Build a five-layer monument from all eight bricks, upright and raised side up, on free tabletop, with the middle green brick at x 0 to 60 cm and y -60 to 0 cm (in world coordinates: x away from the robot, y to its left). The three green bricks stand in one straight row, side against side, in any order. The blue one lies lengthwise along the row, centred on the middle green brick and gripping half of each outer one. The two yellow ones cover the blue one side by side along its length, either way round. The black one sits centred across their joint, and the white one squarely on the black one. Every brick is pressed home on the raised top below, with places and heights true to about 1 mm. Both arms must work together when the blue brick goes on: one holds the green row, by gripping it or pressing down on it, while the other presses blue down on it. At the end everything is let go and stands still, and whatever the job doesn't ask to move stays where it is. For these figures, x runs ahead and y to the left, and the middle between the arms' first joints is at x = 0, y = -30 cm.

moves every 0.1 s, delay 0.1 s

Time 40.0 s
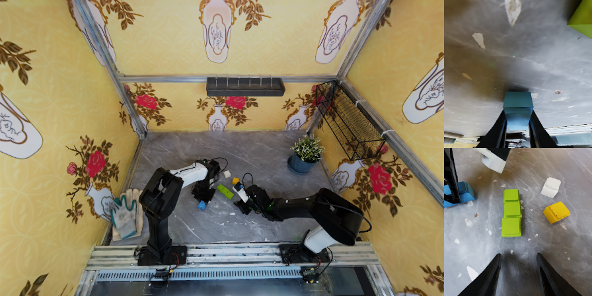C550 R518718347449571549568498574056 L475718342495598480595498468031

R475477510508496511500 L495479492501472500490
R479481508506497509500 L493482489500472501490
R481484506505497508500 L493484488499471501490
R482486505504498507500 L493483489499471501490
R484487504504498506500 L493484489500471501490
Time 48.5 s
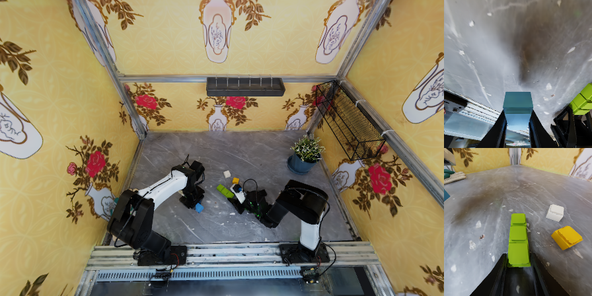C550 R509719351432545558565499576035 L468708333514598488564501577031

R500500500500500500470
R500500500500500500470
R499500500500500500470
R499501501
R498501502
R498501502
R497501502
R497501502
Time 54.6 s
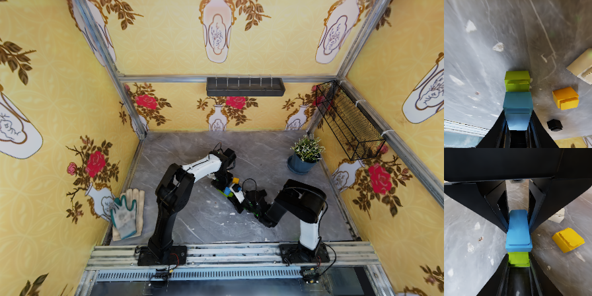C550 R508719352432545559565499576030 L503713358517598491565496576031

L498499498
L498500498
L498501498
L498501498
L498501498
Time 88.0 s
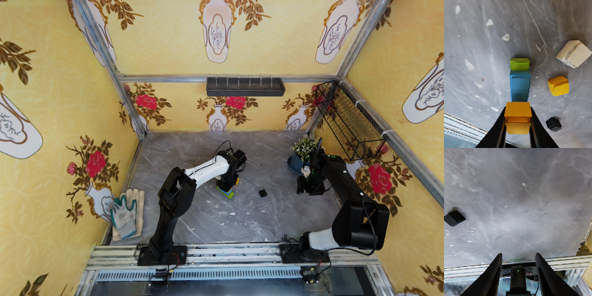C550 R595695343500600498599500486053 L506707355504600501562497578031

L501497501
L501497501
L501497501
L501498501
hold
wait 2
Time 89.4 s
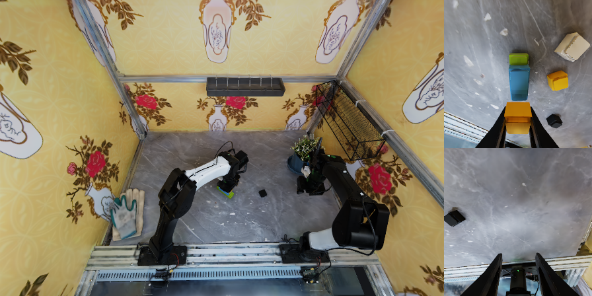C550 R595695343500600498599500486053 L508706354504600502564496577031

L497511504
L497512505
L497512505
L497512504
L498512503
L498512502498500502490
L498512502498500502490
L498512502498500502490
L498511502
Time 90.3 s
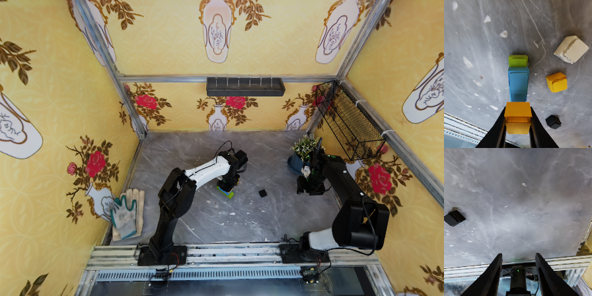C550 R595695343500600498599500486053 L507706355504600502563496577031

L499508501
L500503501
hold
hold
hold
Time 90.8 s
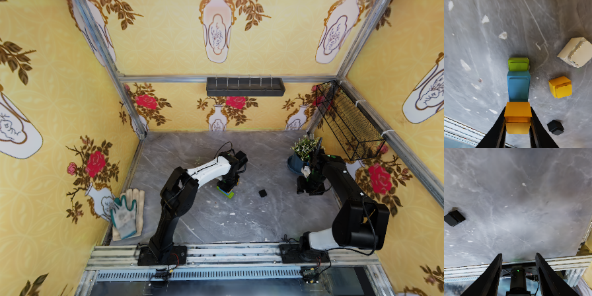C550 R595695343500600498599500486053 L507709355503600501563498577031

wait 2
L499501500
L499502500
L498503500
L498504501
L498504500
L498504499
L498505499
L498506498
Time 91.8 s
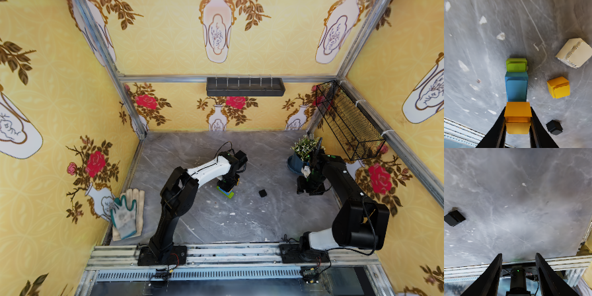C550 R595695343500600498599500486053 L507709356503600501563497577031

L498506498
L497507498
L497507497
L496507497
L496506496
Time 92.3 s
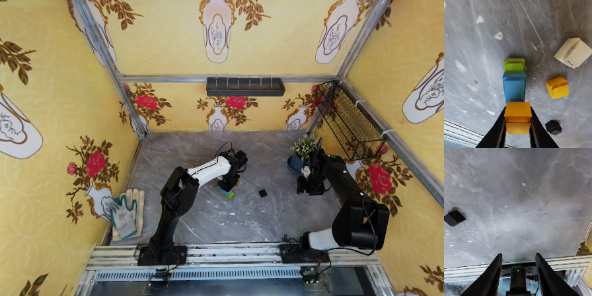C550 R595695343500600498599500486053 L507709356504600502563496577031

L496506496
L495506496
L495506496
L496505497
L498502498
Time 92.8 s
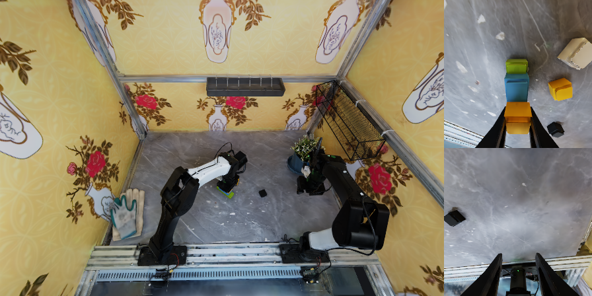C550 R595695343500600498599500486053 L507710356503600501563497577031

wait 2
L500501501
L500501503
L500501504
L500501505
L501502505
L502501505
L503501505
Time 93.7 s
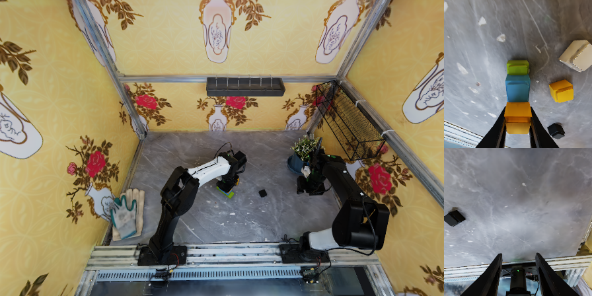C550 R595695343500600498599500486053 L506710356502600501563498577031

L504501506
L504501506
L504501505
L503501505
L503501505
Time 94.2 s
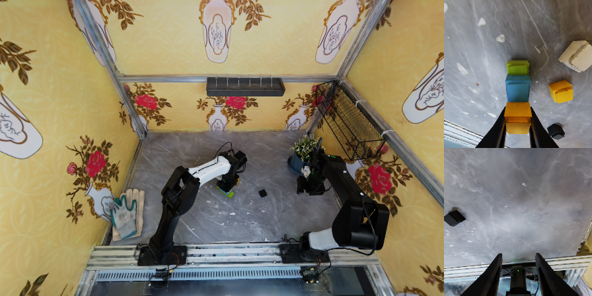C550 R595695343500600498599500486053 L506710357502600500563499577031

L503504503
L501507501499500500490
L501510500
L500512499
L500512499
L499514497497500502490
L499516497497500502490
L499516496497500502490
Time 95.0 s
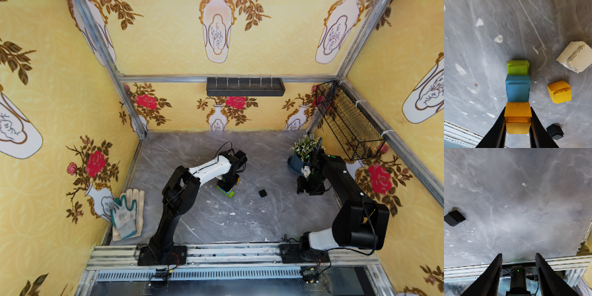C550 R595695343500600498599500486053 L507710357502600500563499577031

L499516496496500502490
L499516496496500502490
L499516496496500502490
L499516496497500502490
L499516496497500502490
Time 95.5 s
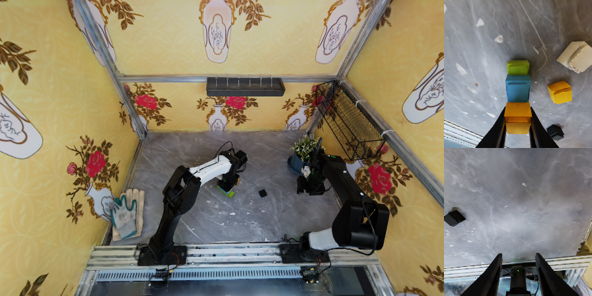C550 R595695343500600498599500486053 L507711357501600500563499577031

L499516496497500502490
L499516496497500502490
L499516496497500502490
L499516496497500502490
L499516496497500502490
L499516496497500502490
L499516496497500502490
L499516496497500502490
L499516496497500502490
L499516495497500502490
L499514496497500502490
L499512496
L499512496
L500512496
L500512497
L500512497
L500512497
L500512496
L500512497
L500512497
L500512497
L500504498499500501490
L500497500500500500490
L500497500
L500497500
L500497500
L500497500
L500497500499500500538
L500497499499500500538
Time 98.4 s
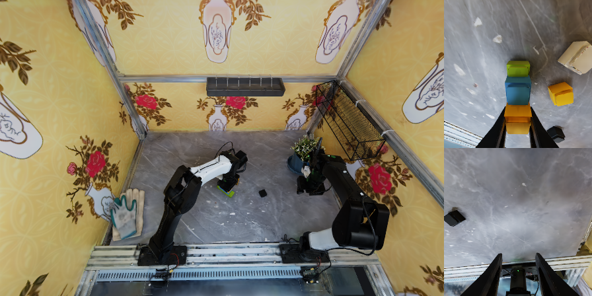C550 R595695343500600498599500486053 L507712357501600499563500577036

L500492499499500500531
L501486499
L503478500
L502474500
L500471498
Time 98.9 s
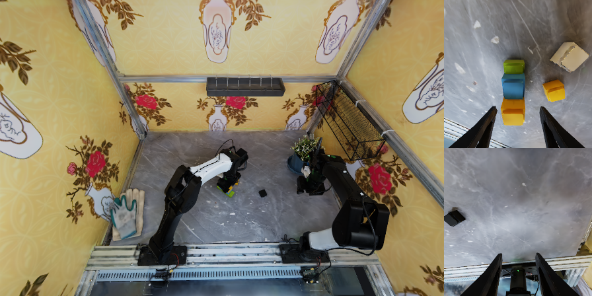C550 R595695343500600498599500486053 L508707359502600500563498577067

L498470495
L497473495497504502500
L497477495497508502500
L498488497497515503493
L499497499497520503493
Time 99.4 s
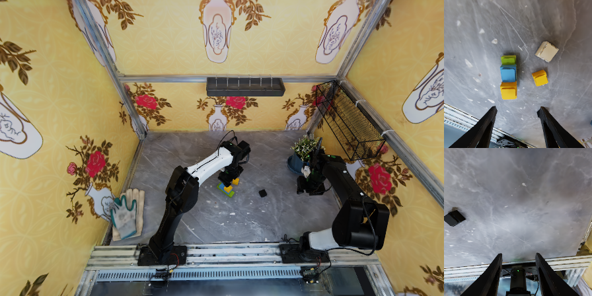C550 R595695343500600498599500486053 L510697361503600501568497573065

L501504502497524503492
L503506505498526502500
L505506507499527501494
L505505507499528500500
L506506508499528500494
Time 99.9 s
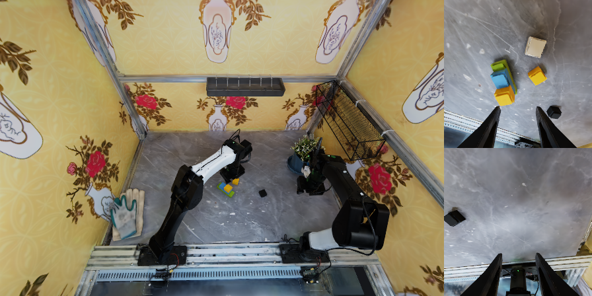C550 R595695343500600498599500486053 L511700363500600499585500553055

L506507508499528500500
L507508508499528500494
L507508508499528500500
L507508508499528500500
L507508508499528500500
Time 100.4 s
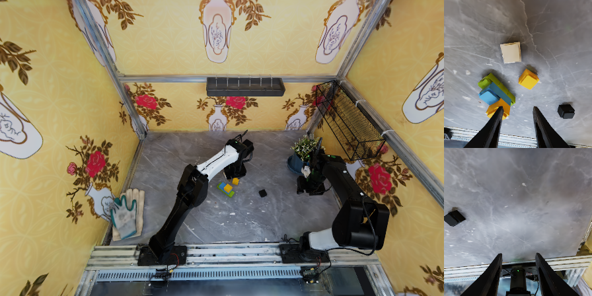C550 R595695343500600498599500486053 L515705368500600498597500523047

L506509507499528500500
L506509507499527500500
L504505504500520500500
L504504504500519499500
L503503503500518499500
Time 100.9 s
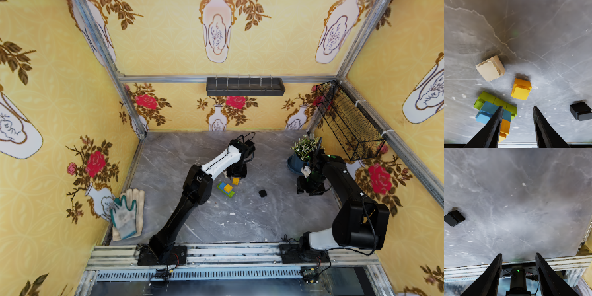C550 R595695343500600498599500486053 L517709371499600497600501493047

L504504505500517499500
L504504503500513499500
L503504502500510499500
L503504501500509499500
L503506501500509499500
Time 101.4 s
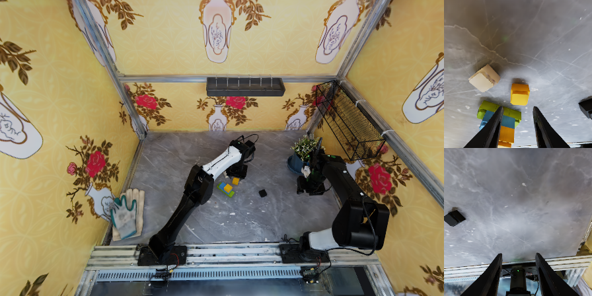C550 R595695343500600498599500486053 L517712372499600497597500476047

L503507502500507499500
L503505501501505499500
L503503501501503499500
L502502501
L502500501
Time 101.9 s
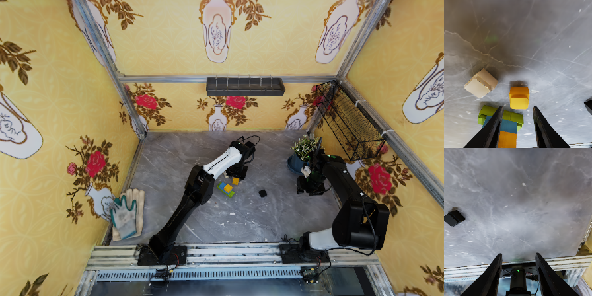C550 R595695343500600498599500486053 L518713373499600497595500470047

L502500500
L502499500
L502497500
L502496500
L502496500
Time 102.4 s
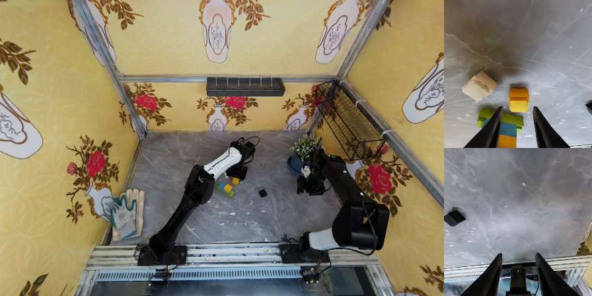C550 R595695343500600498599500486053 L518714373499600497595500469047

L501496500
L501496500
L501496499
L501496499
L501501500
L501506500500500499500
L501509500
L502510501
L503507502
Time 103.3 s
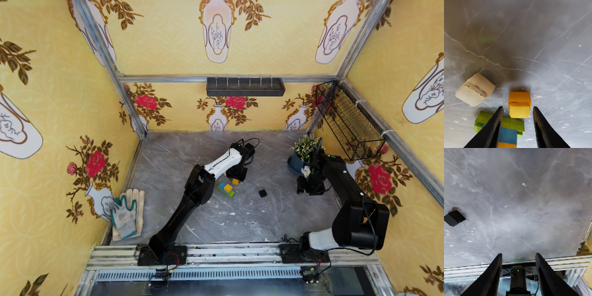C550 R595695343500600498599500486053 L517717372498600496595501469047

L504506502501500497500
L504502502501500497500
L503499502
L504495502501500497500
L503495501
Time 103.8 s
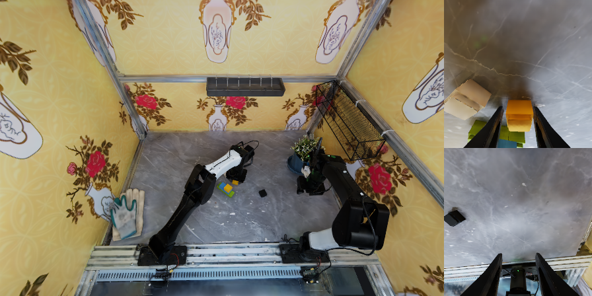C550 R595695343500600498599500486053 L518721373499600497595500469047

L502495501501500498495
L502495500501500498495
L502496500500500498492
L502497500500500499495
L501500500500500499460
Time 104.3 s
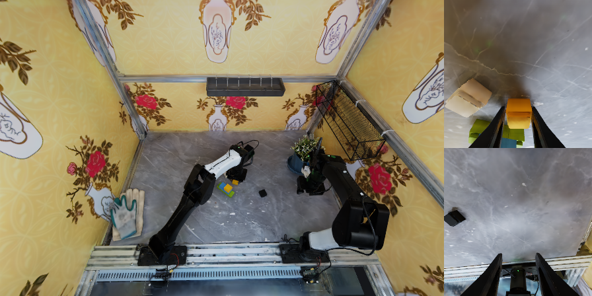C550 R595695343500600498599500486053 L518720373500600498595500469039

L501500501500500500462
L500491500500499500471
L498482499500498500471
L494474497500490500471
L489470495499482500490
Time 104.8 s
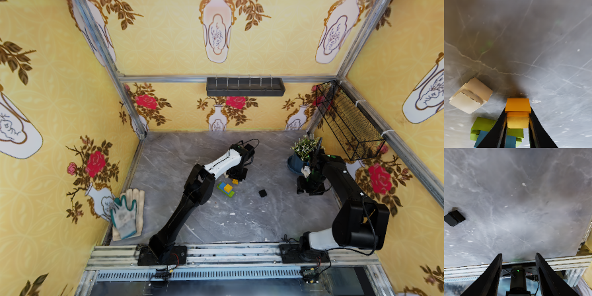C550 R595695343500600498599500486053 L518718373500600498595499469029

L484469493499476500490
L480472492499472500490
L477479490498471501490
L476484489497470502490
L477488490497470502490
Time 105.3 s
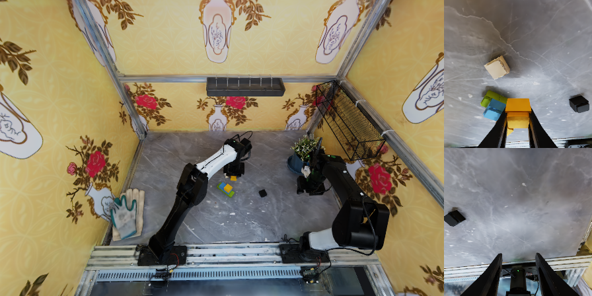C550 R595695343500600498599500486053 L513705371504600500600496498029

L477490489497470502490
L477491489498470501490
L479491490498470501490
L481492492499469500490
L482495494500469500490
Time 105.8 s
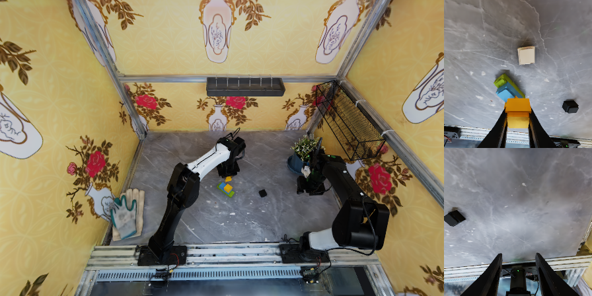C550 R595695343500600498599500486053 L506700367503600499596497528029

L482500493499469501490
L483502494500470501490
L485507495500470500490
L486512495500470501490
L490516498501474501490
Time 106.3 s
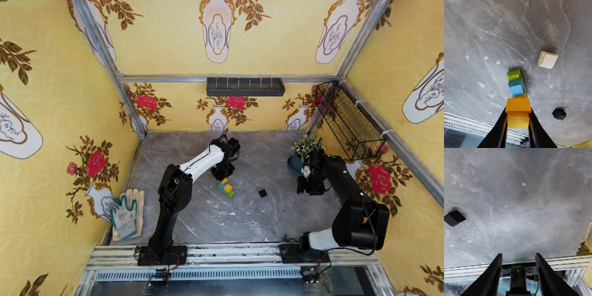C550 R595695343500600498599500486053 L500699363503600500581497559029

L495518500501479501490
L496517501501484501490
L497515502501487501490
L497511502501490501490
L499510501501492501490
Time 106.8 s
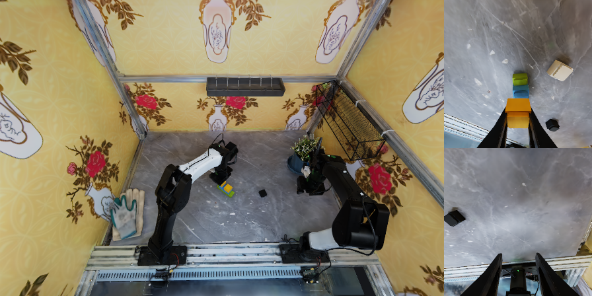C550 R595695343500600498599500486053 L498704362504600500567497574029

L500509500501495502490
L501510499500496502490
L501509499500497502490
L498509498500498503490
L498509497499498503490
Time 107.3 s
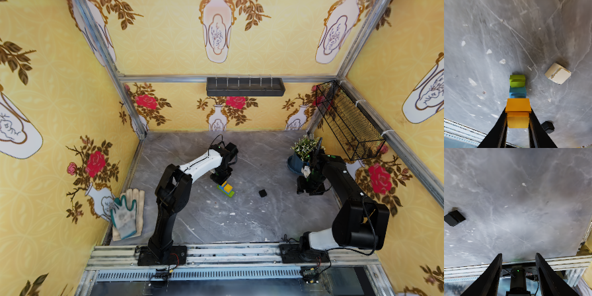C550 R595695343500600498599500486053 L499705364505600502563495577029

L497508497499499503490
L497507497499499503490
L497507497499499503490
L497507497499499503490
L498506498499499503490
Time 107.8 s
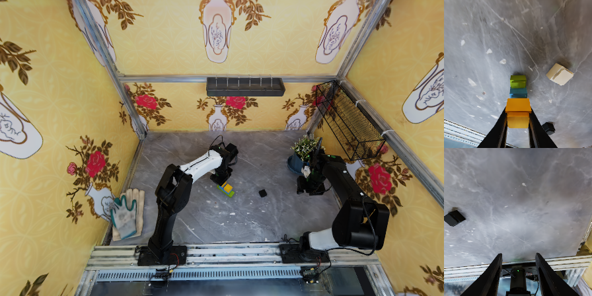C550 R595695343500600498599500486053 L499706363505600502563496578029

L498505499
L498504500
L498504500
L499504499
L499503499
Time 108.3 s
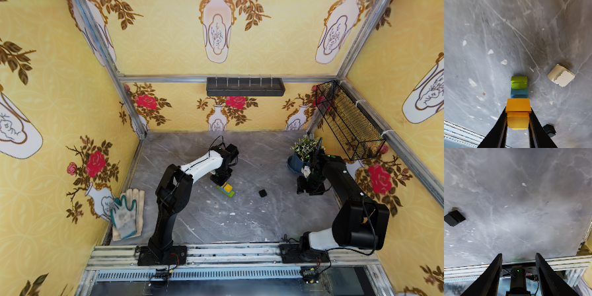C550 R595695343500600498599500486053 L499707363503600502562496578029

L499502499
hold
hold
hold
hold
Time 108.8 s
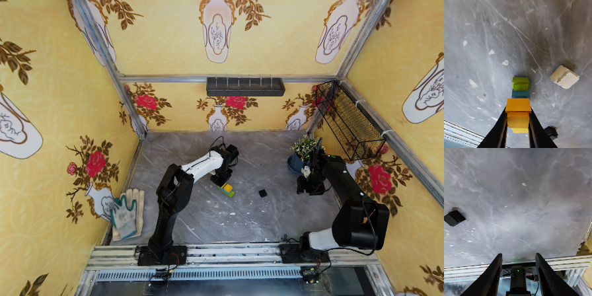C550 R595695343500600498599500486053 L498708362502600501562498578029

hold
L502499501
L503499500
L504499500501501499490
L505500499
L505500499
L505500500502501498490
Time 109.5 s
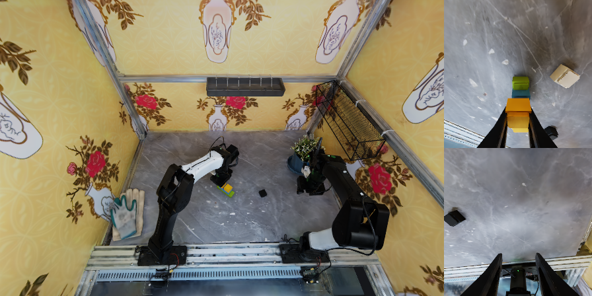C550 R595695343500600498599500486053 L499708362502600501563498578029

L504500500
L504500501
L504500500
L504500500
L502500500
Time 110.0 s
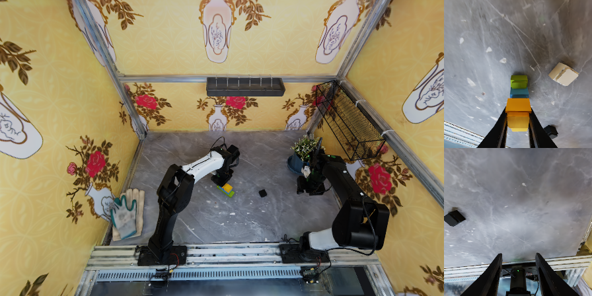C550 R595695343500600498599500486053 L500708362503600502563497577029

hold
L501501500
L500501499
L500501499
L501500500
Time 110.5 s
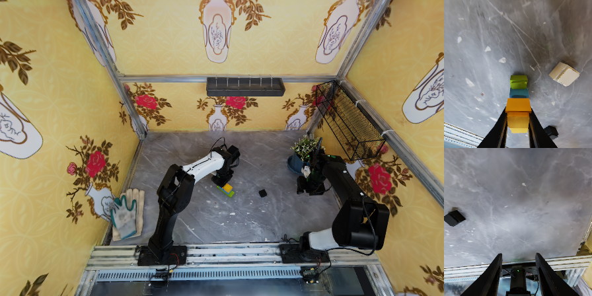C550 R595695343500600498599500486053 L500708362503600502563497577029

L502499501
L502500501
hold
hold
hold
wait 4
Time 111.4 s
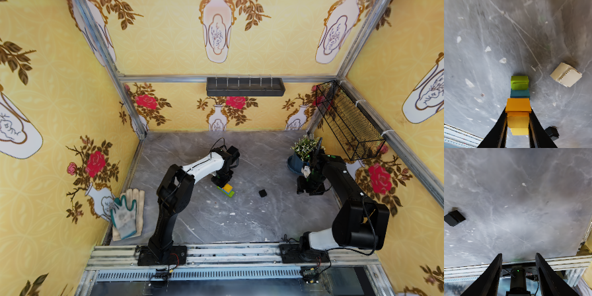C550 R595695343500600498599500486053 L500709362503600502563496577029

L502500500
L503500500
L503500501
L504500501
L505500502
L506500503
L506501504
L505500505
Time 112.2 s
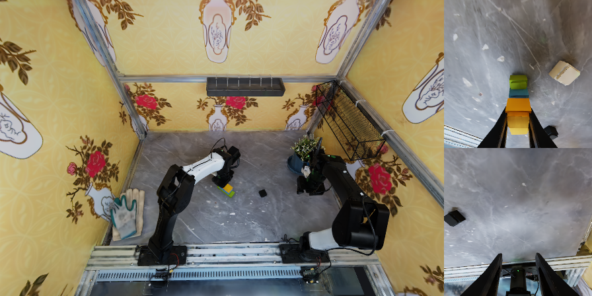C550 R595695343500600498599500486053 L501709362504600503563495577029

L504501505
L504501505
L503501504
L502501503
L501501502
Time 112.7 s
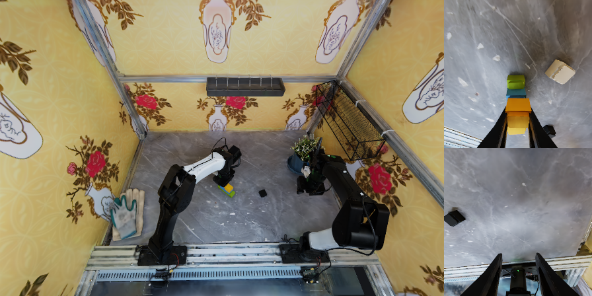C550 R595695343500600498599500486053 L502709363505600504563494577029

L501501501
L500504501
L498507499498500502490
L497509498497500502490
L496512498497500502490
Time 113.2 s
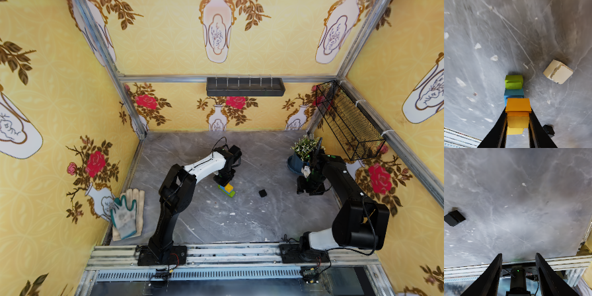C550 R595695343500600498599500486053 L503709364505600504563494577029

L496512498497500502490
L496514497496500503490
L496516497496500503490
L495516497496500503490
L495516497495500504490
L495516497495500504490
L495516496495501504490
L494516496496500503490
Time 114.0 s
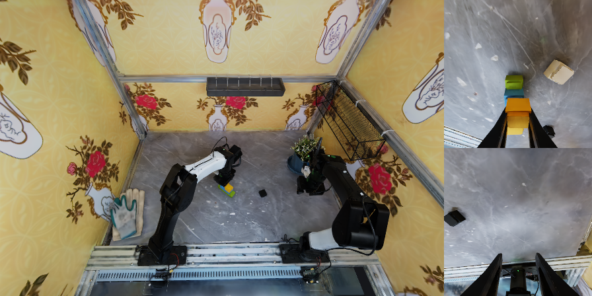C550 R595695343500600498599500486053 L503709364504600503563495577029

L494516496496500503490
L495515496496500503490
L495515496496501503490
L496515496496501503490
L496515495496501503490
L496515495496501503490
L495515496496500503490
L495515496496500503490
L495515496496501503490
L496515496496501503490
L496515495496501503490
L496515495496501503490
L495515496496501503490
L495515496496500503490
L498506498496500503490
L500497499496501503490
L500495499497501503490
L499493499
L498488499
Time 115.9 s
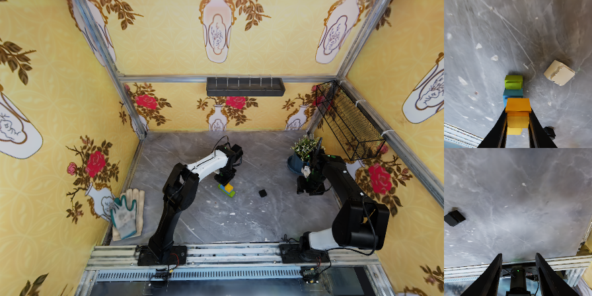C550 R595695343500600498599500486053 L503709364501600500563499577029

L498484499
L498479499
L497476498
L495481496
L495487496
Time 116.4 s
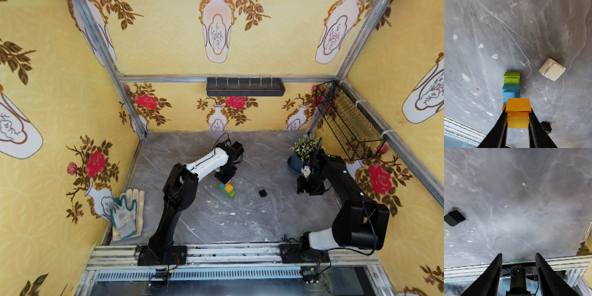C550 R595695343500600498599500486053 L504704365502600501563498577029

L494492495
L496492496
L496492497
L497492498
L498492499
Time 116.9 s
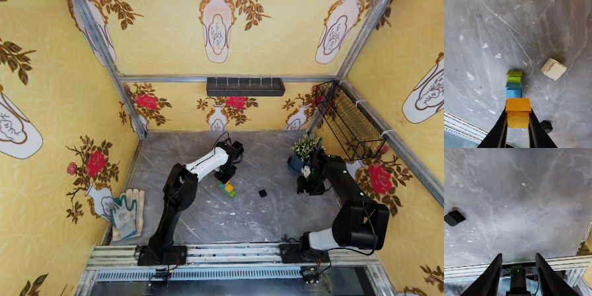C550 R595695343500600498599500486053 L503704364500600499563500577029

L499492500
L499494500
L499496500
L500496500
L500496501
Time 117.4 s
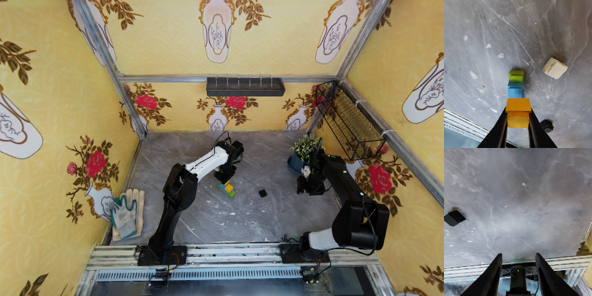C550 R595695343500600498599500486053 L503703364500600499564501577029

L500496501
L500496501
L500497500
L500498500
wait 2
L500502500
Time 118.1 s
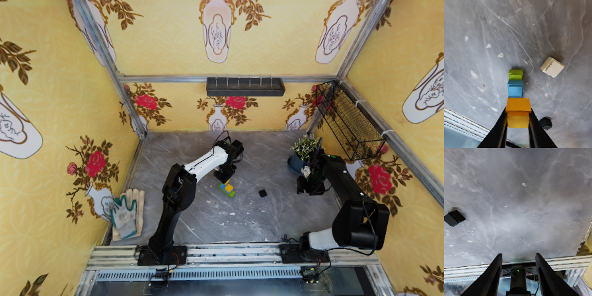C550 R595695343500600498599500486053 L503701364501600500564500577029

L500502500
L500502500
L500502500
L500502501
L500502500
L500502500
L495504500
L490506500500500499490
L487508500501500499490
L487504502503500497490
L492499506504500497490
L498500506503501497490
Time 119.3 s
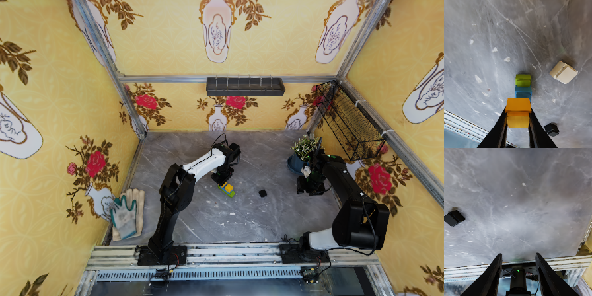C550 R595695343500600498599500486053 L498704362500600499564501577029

L503502505503501497490
L503505502
L504505500
L507504500
L508504500
